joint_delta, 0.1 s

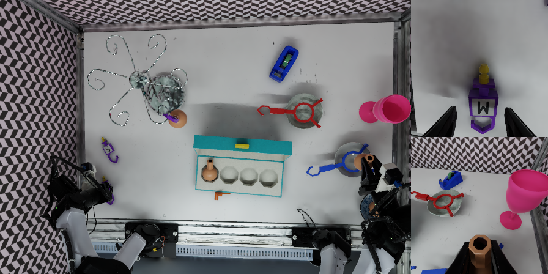R joints -43 57 30 -10 -50 -29, 285 -394 168, 90 19 -40, 20 -98 -1, 22. L joints 48 85 47 -50 0 32, 156 477 29, 0 1 -100, 27 -96 -1, 51. Camera 377 -4 1071, -2 10 -99, -1 -100 -10

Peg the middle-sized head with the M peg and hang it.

R500500500501500500493 L497518477532502496501
